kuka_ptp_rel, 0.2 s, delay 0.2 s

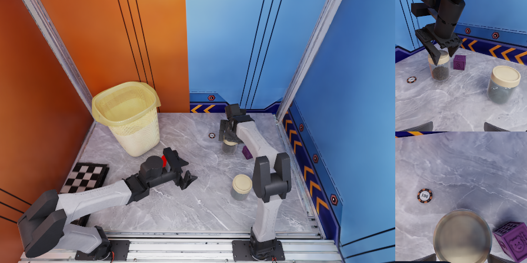R joints 11 112 97 -46 9 16, 448 -232 110, 51 -7 -86, -13 -99 0, 74. L joints -49 81 44 22 10 3, 262 -38 155, 49 -83 -27, -86 -51 -1, 74. Camera -126 -67 881, 64 0 -77, 0 -100 0

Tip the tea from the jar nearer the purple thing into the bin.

R: PTP_REL {A1 -0.04, A2 -0.08, A3 -0.10, A4 0.00, A5 0.00, A6 -0.04}
L: PTP_REL {A1 0.00, A2 0.00, A3 0.00, A4 -0.07, A5 0.00, A6 0.00}
